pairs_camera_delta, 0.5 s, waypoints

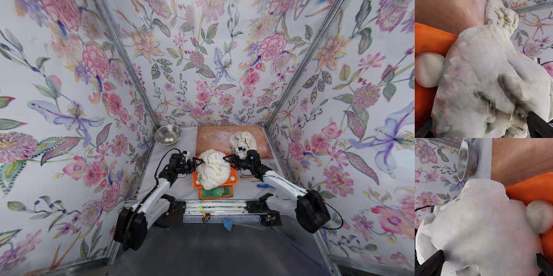R 138 160 806, -82 -6 56, 46 52 72, 93. L -58 180 792, 80 -7 59, 45 -59 -67, 92. Camera 893, 0 -63 -78

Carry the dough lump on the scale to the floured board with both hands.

R: position x=-24 y=+5 z=-21 rotation rx=-1.4 ry=-7.2 rz=-0.5 grip=+1 | L: position x=+21 y=-4 z=-15 rotation rx=+0.6 ry=+8.6 rz=-2.2 grip=+1
